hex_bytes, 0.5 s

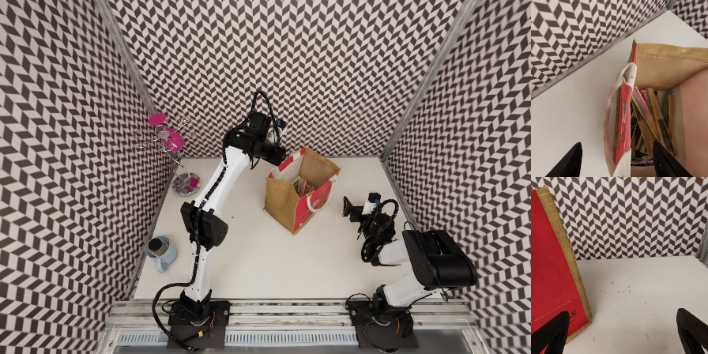R 360 736 490, -7 8 99, 100 5 6, 95. L 37 581 591, 47 72 51, 77 -6 -63, 60. Camera 872, -1 77 64, 100 1 0

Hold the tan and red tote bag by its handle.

80080080080080080000081681482A7E27CC8055E2
